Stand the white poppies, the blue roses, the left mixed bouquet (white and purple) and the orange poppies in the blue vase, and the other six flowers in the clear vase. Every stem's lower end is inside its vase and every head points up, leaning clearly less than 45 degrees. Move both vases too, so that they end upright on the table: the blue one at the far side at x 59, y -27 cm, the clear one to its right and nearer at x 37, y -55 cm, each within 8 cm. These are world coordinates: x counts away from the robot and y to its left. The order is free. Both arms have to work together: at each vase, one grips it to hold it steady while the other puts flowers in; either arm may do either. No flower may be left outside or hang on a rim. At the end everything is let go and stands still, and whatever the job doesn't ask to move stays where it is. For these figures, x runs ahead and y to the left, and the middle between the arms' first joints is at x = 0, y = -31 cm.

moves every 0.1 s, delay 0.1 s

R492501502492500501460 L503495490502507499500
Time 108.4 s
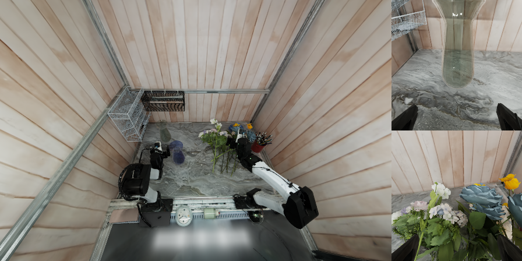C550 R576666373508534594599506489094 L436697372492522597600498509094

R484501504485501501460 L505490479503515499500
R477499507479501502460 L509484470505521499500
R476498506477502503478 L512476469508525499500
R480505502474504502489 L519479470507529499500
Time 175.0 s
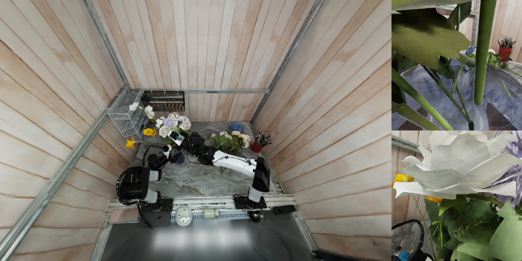C550 R465630349417500556552463577003 L472683357573501568568498427070

R508457497508498511498
R508459497507498510498
R508463496506499509498
R508472497505499507498
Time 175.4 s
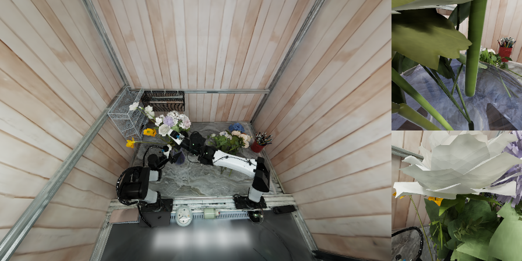C550 R464625349416494554552464577003 L472683357573501568568498427070

R508481498503500505498
R506488499502500503498
R503496500
R501503501
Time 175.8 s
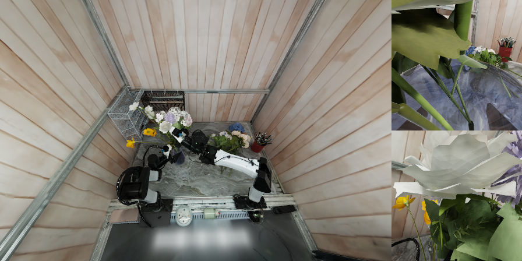C550 R466617348416486553554464576003 L472683357573501568568498427070

R499506501
R499507501
R499507501
R499507501
R499506501
R499506501
R499506501
R499506501
R499506501
R499506501
R499505500
R499504500
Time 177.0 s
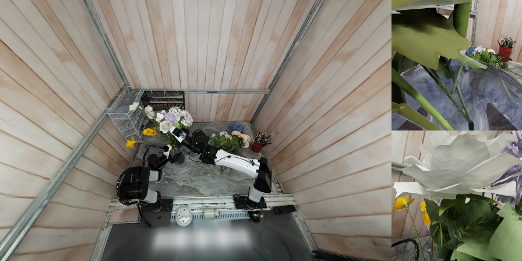C550 R466617348416486553554464576003 L472683357573501568568498427070

R499503500
R499502500
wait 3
R499516500501501499498
R499531501
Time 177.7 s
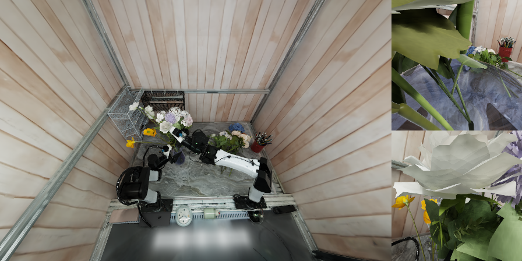C550 R466618348416488553554464576003 L472683357573501568568498427070

R499530501502501500498
R500525500504501503498
R500520498505501506498
R500517499505501506498
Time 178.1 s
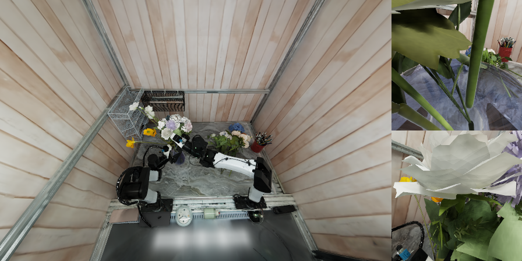C550 R466632348416492553552462576003 L472683357573501568568498427070

R499524499505501505498
R499527500505501505498
R499525500504501504498
R498528499504501503498
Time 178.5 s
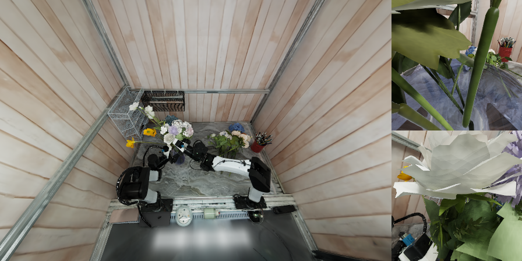C550 R468641347416489553553461575003 L472683357573501568568498427070

R498525499504501504498
R498524498505501504498
R497518498504501503498
R497515498504501503498
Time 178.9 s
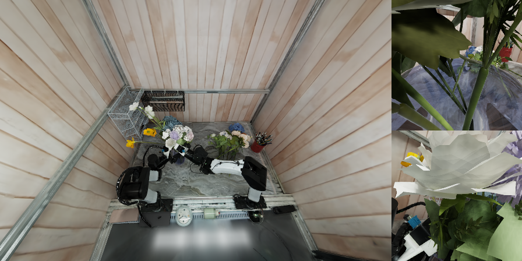C550 R468649346416487553553459574003 L472683357573501569569498427070

R495520499
R494524499502501500498 L502500499
R493527499 L503500498
R493529500500501497498 L504500497
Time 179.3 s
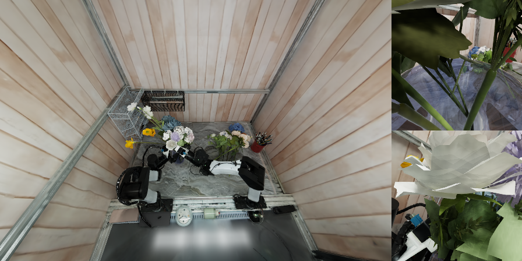C550 R468650345417481553555458572003 L470683358571501571571498429070

R493532501499501496498 L505500497500503500490
R492535501498501495498 L505500496500503500490
R492537501498501494498 L505500496500503500490
R492539501497501493498 L505500496500503500490
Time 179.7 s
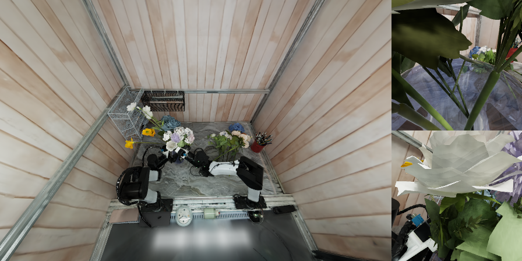C550 R468650345418478553557458571003 L470683358570501571571498430070

R492538502497500493498 L505500497500503500490
R492538503496500492498 L505500497500503500490
R491538503496500492498 L504500497500503500490
R491538503495500492498 L504500497500503500490
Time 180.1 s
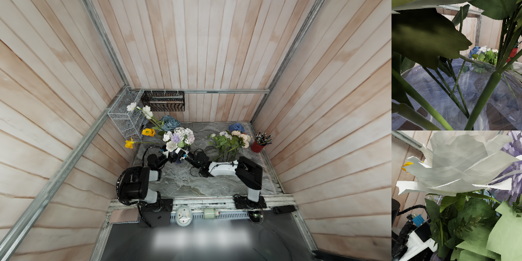C550 R469650344418476553558457570003 L470683358570501571571498430070

R491538503495500492498 L504500497500503500490
R491538503495500492498 L504500497
R491538503495500492498 L504500497
R491538503495500491498 L504500497
R493529503495500493498 L504500497
R495519502495500495498 L504500497
R496510501496500496498 L504500497
R498501501496500498498 L504500497
R497501501493499500498 L504500497
R497502501490498503498 L503500498
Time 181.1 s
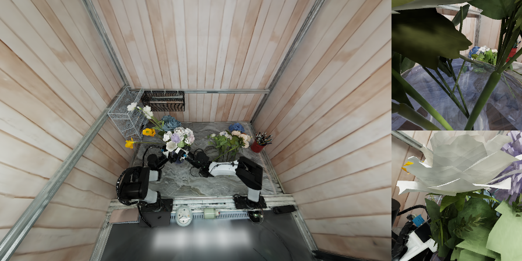C550 R469650344418477553557457570003 L470683358571501570570498429070

R495510501490498503498 L501500499
R493516501491498502498
R492521500492497500498
R491522499492496500498
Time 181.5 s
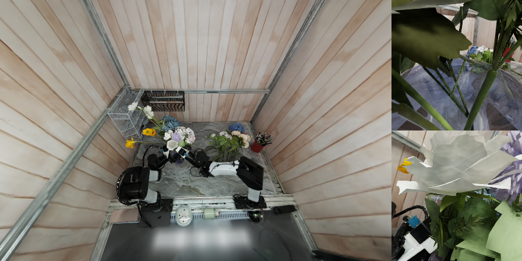C550 R470649345420477555560461570003 L471683358572501569569498428070

R490525499492496499498
R489528498492496498498
R489531498492496498498
R488534498492496498498
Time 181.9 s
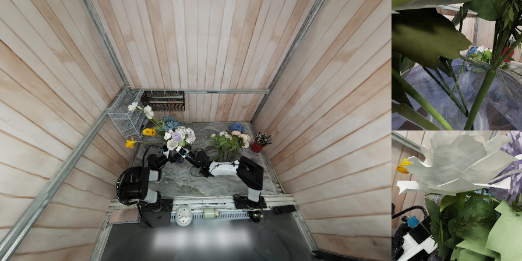C550 R470649346420477556560461570003 L471683358572501569569498428070

R488537498492496497498
R487540499492496496498
R487540498491496495498
R487540498491495495498
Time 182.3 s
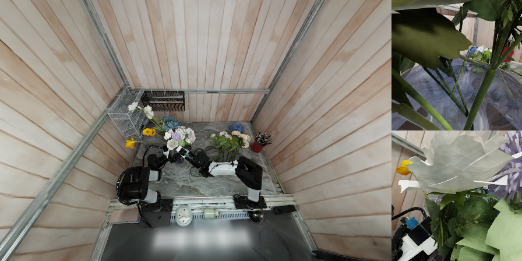C550 R470649346421475556561462570003 L471683358572501569569498428070

R487540498491495494498
R487541498491495494498
R487540498491495494498
R487540498491495494498
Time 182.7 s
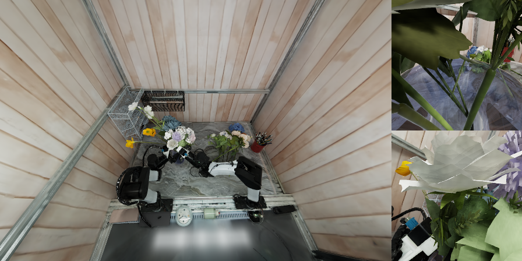C550 R470649346421474556561462569003 L471683358572501569569498428070

R487540498491495494498
R487541498490495494498
R487541498490495494498
R486523498491496493498
R485505498491496492498
R484488498491496491498
R485472497491496492498
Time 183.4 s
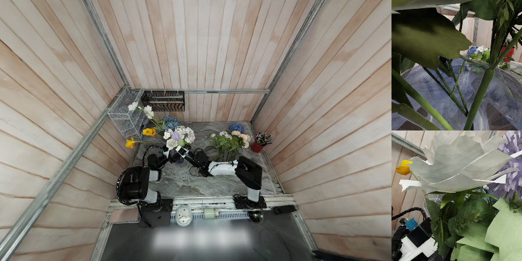C550 R469649346420477556560462570003 L471683357573501569569498427070

R490473495494496496498 L498500501
R494476494497497500498 L495500505500496500490
R497484494498497501498 L491500508500493500490
R496490495498498501498 L490500509500493500490
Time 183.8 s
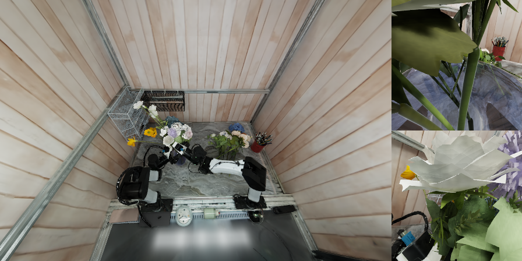C550 R466645347418486556556461573003 L474683355577501564564498423070

R496488494499498502498 L490500508500493500490
R497484494500498504498 L491500508501493500490
R498484495500498504498 L493500507501494500490
R500487497500499504498 L494500506501495500490
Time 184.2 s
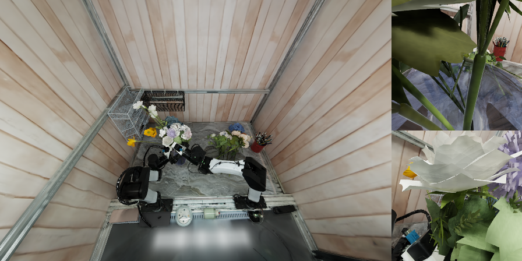C550 R465645346417488555555462574003 L473683356576501565565498424070

R501491499 L495500504500497500490
R501495499 L497500502
R500497500
hold
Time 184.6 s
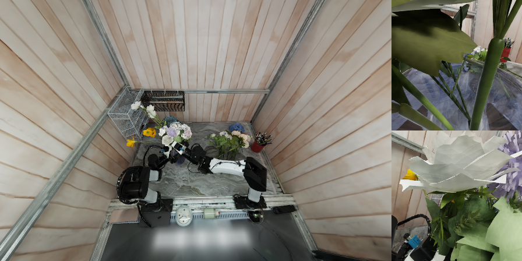C550 R465643346417486555556464575003 L472683357574501567567498426070

hold
hold
hold
hold
hold
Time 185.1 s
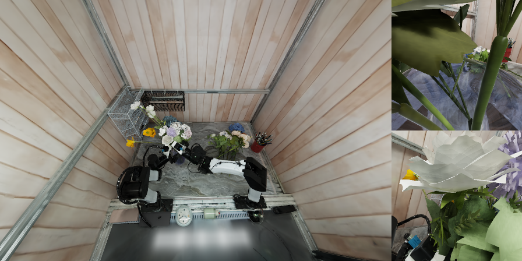C550 R465642346417486555556464575003 L472683357573501568568498427070

hold
R501512500
R502525500
R502536500500500501498
R501547501
R498549502
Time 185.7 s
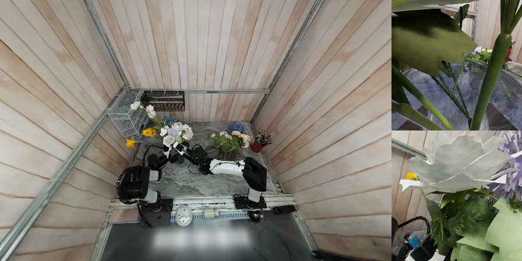C550 R467643345418481554557465574003 L472683357573501568568498427070

R497543502499500497498
R498539502499499497498
R499537502499499497498
R499538502498500496498
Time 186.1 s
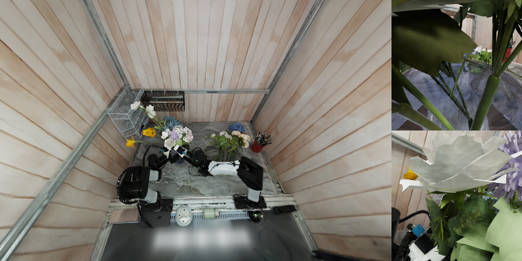C550 R467648345418479554558465574003 L472683357573501568568498427070

R498540503498500495498
R498541504497500495498
R499541504497500495498
R499541504497500494498
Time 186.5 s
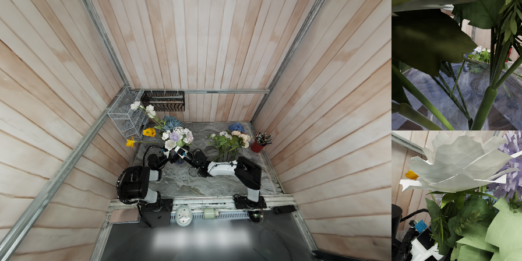C550 R467651344418478553558465574003 L472683357573501568568498427070

R499539504497500494498
R499536504497500494498
R499534504497500494498
R499534504497500494498
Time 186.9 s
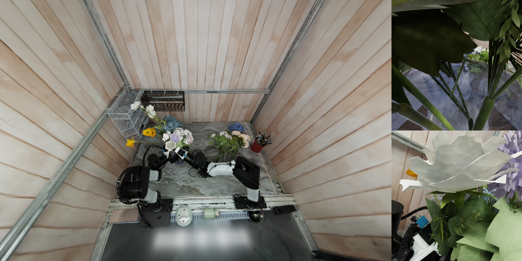C550 R467652344418477553558466574003 L472683357573501568568498427070

R499534504497500494498
R499535504497500493498
R498531503497500494498
R499521501498500495498
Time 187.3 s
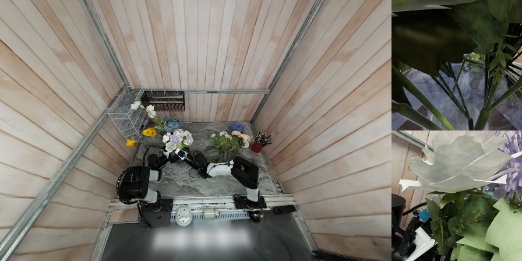C550 R466656344418479553557465574003 L472683357574501567567498426070

R499514500498500496498
R499510501498500497498
R499509501498500497498
R499509501498500497498
R499509500498500497498
R499508501498500497498
R499508501
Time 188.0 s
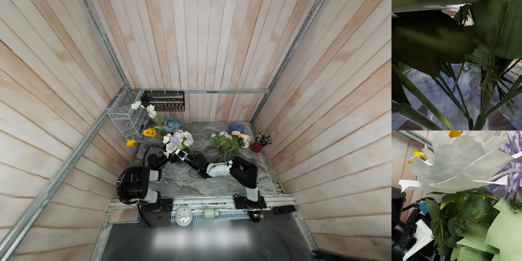C550 R467659345418480553557465575003 L472683357574501567567498426070

R500505501
hold
hold
hold
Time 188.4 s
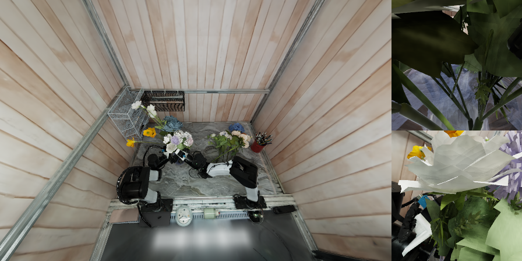C550 R467661346417483554556465575003 L472683357574501567567498426070

R500499499501500500522
R500499499501500500522
R500497499501500501516
R500490499502500503500
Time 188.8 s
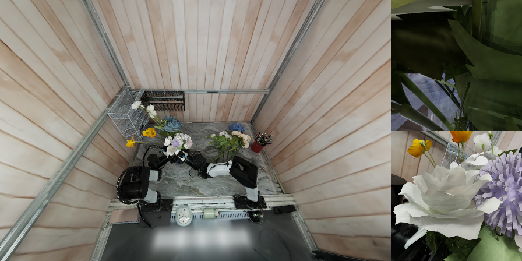C550 R467663346417486554555464576023 L472683357574501568568498426070

R500487499502500504500
R500488499502500504500
R500488500502500504500
R500488499502500504500
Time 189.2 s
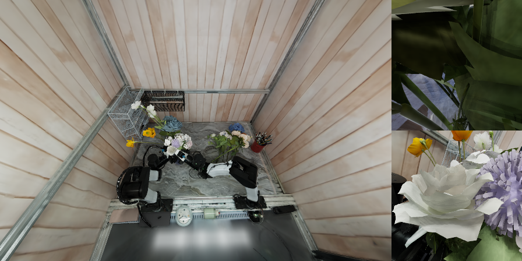C550 R467664346417487554555464576023 L472683357574501568568498426070

R500489500502500503500
R499491500502500503500
R499493500
R499495500
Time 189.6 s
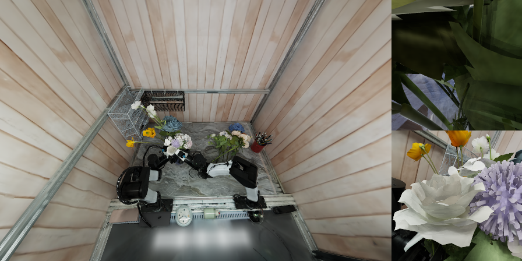C550 R467662345417484554556465575023 L472683357574501568568498427070

hold
hold
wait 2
R524500488497500495500
R547498476495500491500
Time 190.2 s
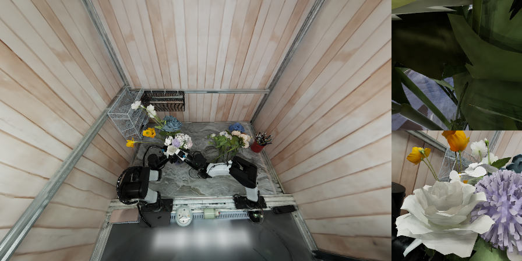C550 R467661345417483554556465575023 L472683357574501568568498427070

R570497469490502488500
R578487470488504490500
R580494484481510491500
R581515498472516489500
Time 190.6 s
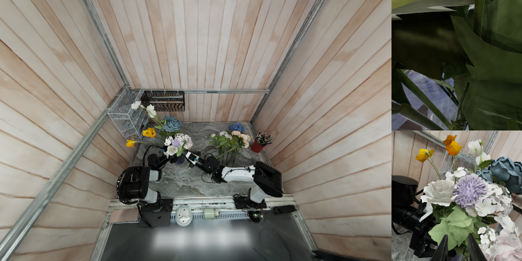C550 R487655336417491555554465577023 L472683357574501568568498427070

R577535514464522487500
R575547523460525486500
R573552528458527487500
R572549527457528489500
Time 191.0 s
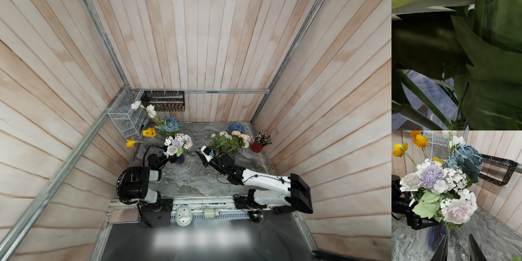C550 R508654339428511568566483573023 L472683357574501568568498427070

R571540524459528492500
R572535521460528494500
R573536517460528494500
R572538513459527495500
